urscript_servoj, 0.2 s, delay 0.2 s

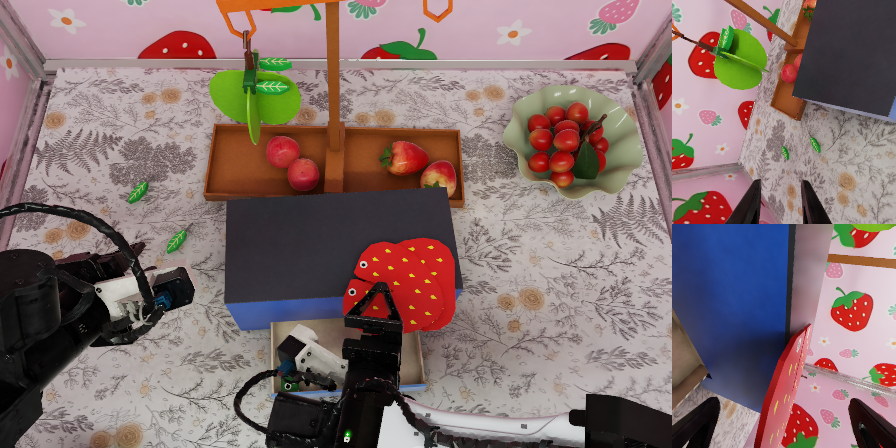R joints 78 97 58 -48 70 -10, 214 -55 150, 92 -18 -34, 35 4 94, 95. L joints -17 43 51 -43 3 63, 244 225 262, 77 -28 -57, -64 -29 -71, 30. Camera 5 -6 867, 43 1 -90, 0 -100 -1
servoj([1.3612, 1.7016, 1.0194, -0.8331, 1.2286, -0.1707]) # right
rq_move(1) # right
servoj([-0.2898, 0.7514, 0.8922, -0.7557, 0.0447, 1.0993]) # left
rq_move(176) # left

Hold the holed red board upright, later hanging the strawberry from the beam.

servoj([1.3225, 1.6768, 1.0138, -0.6245, 1.3168, -0.2905]) # right
